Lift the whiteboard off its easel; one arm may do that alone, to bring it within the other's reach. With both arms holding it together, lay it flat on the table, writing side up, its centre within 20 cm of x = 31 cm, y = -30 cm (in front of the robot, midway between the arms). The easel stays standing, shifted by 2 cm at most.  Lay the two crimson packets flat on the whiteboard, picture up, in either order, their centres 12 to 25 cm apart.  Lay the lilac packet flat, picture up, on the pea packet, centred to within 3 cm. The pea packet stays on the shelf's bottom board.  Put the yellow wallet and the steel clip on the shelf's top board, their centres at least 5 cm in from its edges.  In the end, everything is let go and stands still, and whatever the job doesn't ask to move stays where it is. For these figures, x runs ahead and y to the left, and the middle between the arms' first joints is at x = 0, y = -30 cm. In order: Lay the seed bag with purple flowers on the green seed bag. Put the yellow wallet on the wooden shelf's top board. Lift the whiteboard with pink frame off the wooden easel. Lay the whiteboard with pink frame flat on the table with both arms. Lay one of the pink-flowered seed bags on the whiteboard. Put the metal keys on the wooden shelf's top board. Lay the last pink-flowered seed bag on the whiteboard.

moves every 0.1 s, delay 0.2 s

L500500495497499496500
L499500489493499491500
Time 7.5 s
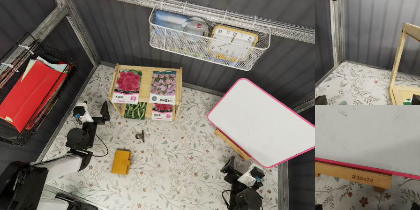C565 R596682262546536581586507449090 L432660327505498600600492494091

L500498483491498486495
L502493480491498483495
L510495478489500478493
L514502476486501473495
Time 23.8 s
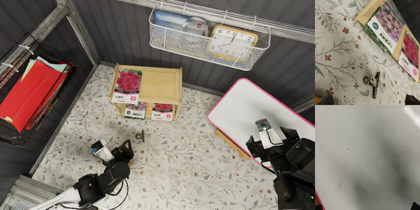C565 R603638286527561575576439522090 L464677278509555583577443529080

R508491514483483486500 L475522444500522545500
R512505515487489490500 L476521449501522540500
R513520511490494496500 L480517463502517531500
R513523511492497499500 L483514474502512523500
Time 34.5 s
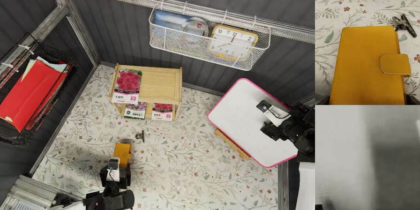C565 R617638303525570567554433551090 L461689262508558581599504487076

R487494484497500503500 L539430530514516504490
R484490481496500503500 L539429531515516504490
R479489477495500504500 L539432532514517504490
R475489475494499505500 L540433533513517503490
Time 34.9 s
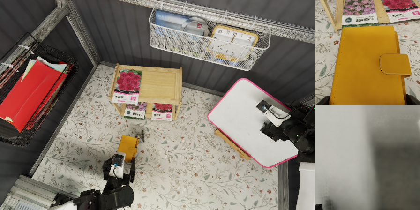C565 R616638302525571566554434551090 L470671270517548586597509476076

R473490473494499506491 L541434538511518502490
R472491471494499506491 L542436542509518501490
R472492471493499507482 L543445548505519501490
R473494472492499507486 L544452550501520501490
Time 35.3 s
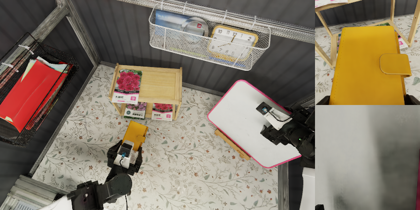C565 R611634297523573564556436553082 L479652281526540588593515465076

R474497473491500508479 L542461554496521500490
R475499474490499508486 L541468556493521500490
R474500473489499509480 L536477557489521499490
R474502473489499509486 L534484557487521498490
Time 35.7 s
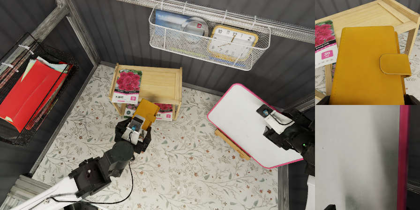C565 R606629292521575563558439554056 L488639300536541584588516455076

R474503474489499509487 L529490552487520498490
R475507476489499509493 L526493548488519497490
R476508477489499509492 L523498540489516498490
R478510479489499510495 L521500535490514498490
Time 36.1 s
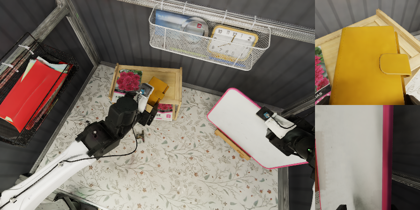C565 R600625287517579559561444556037 L495634321545550574582510443076

R478511480489499510493 L518509526490512500490
R478514481489498510494 L514515521489510502490
R477521482488498510500 L512524515488507504490
R477524481488498509500 L512528512488505505490
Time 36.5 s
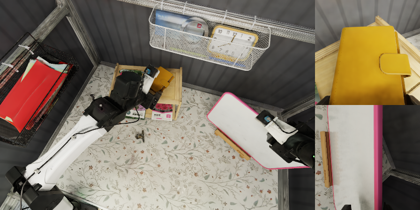C565 R596623282513582556564450558028 L499635332550558565577505436076

R476524479488499510500 L510527508492504503490
R474517476490499510500 L509523506496504500490
R473509474494499508500 L507513503498503498515
R472508473495499507500 L507507503499503497515
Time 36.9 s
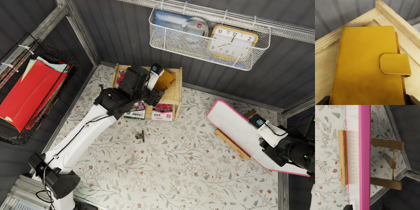C565 R591630278507588547567461563028 L501643335546567558576504435076

R479505480497499505500 L507502504500503496513
R487501490499499503500 L507502504501503496500
R493501497 L507502504501503496500
R494503498 L507500504501503496500
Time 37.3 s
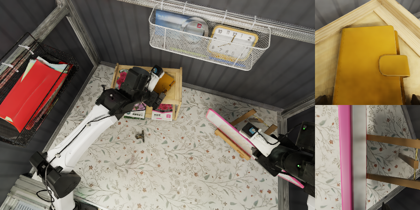C565 R585631272503590544568466565028 L501645334546568557576504435090

R494503498 L507497504501503496500
R494503497 L506497504501503496500
R494502497 L505498504501502497500
R495500497 L504498504
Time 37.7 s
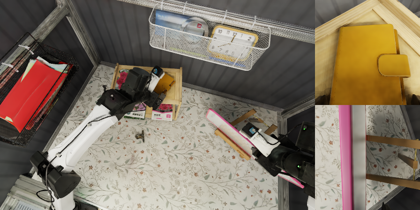C565 R585632272503590544568466565028 L502646334547567557575503434090

R497499498 L502500504
R498499499 L501501503
L501501503
L500501502
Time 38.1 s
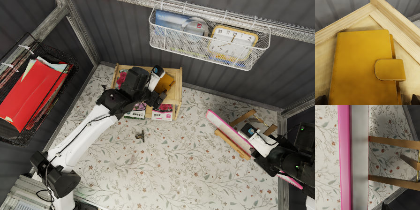C565 R584632272502590543568467565028 L503645335550566557574502433090

hold
hold
hold
R499498499500500500493
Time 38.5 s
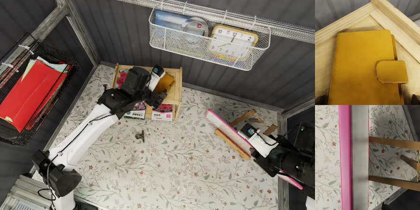C565 R584632272501590544568467565028 L503646335550566557574502433090

R499496498501500500493
R499496498501500500476
R500496499501500500479
R501498499500501500494
R501498499
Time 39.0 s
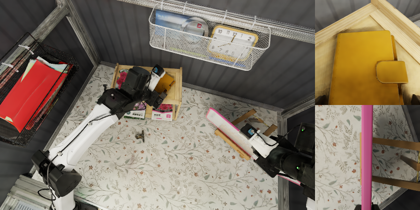C565 R584631272501590544568467565006 L503645335550566557574502433090

R500498499
R501497499
R500490496502500499496
R499484493504500499496
R498476490507500498496
R497467486510500497496
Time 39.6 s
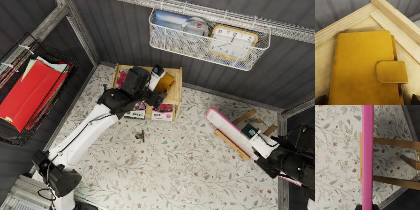C565 R583631271501590544569467565006 L503645335550566557574502433090

R497466488511500497496
R498470491511500497496
R500481498508500497496
R501491503505500498496
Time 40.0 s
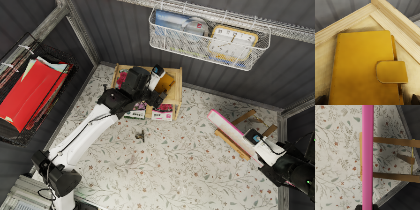C565 R582624266502587548568463563006 L503645335550566557574502433090

R502496506503500498496
R503497507503499498496
R503497507503499498496
R503496507504499498496
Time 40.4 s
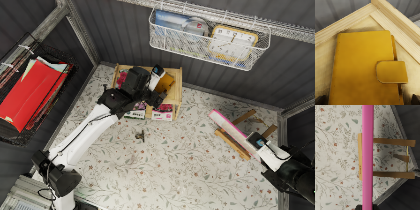C565 R581621265503586550568461562006 L503645335550566557574502433090

R503496507504499498496
R503496507503499498496
R503497505
R502499503
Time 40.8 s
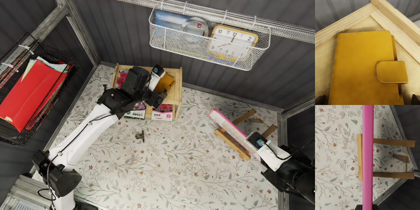C565 R582621265504585552568460561006 L503645335550566557574502433090

R502499503
R502500502
hold
hold
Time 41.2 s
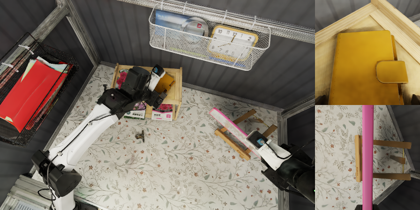C565 R582620266504585553567459561006 L503646335550566557574502433090

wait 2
R495500495499508507496
R490500490498515514496
R484498484497522521496 L497486495
R479497479496525526496 L493473490499500500500
